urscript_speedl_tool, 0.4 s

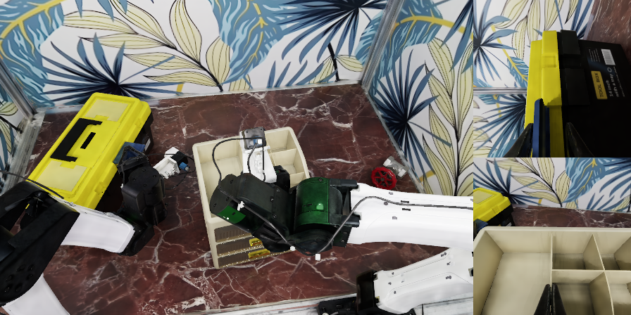R 22 499 347, -21 45 87, 97 -1 23, 2. L -252 617 476, -44 9 89, 8 100 -6, 33. Camera 774, 0 80 60, 100 0 0

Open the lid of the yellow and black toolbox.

speedl(in_tool([0.000, 0.000, 0.000, 0.00, 0.00, 0.00]), a=5) # right
rq_move(255) # right
speedl(in_tool([0.000, 0.000, -0.002, 0.01, 0.01, 0.00]), a=5) # left
rq_move(255) # left
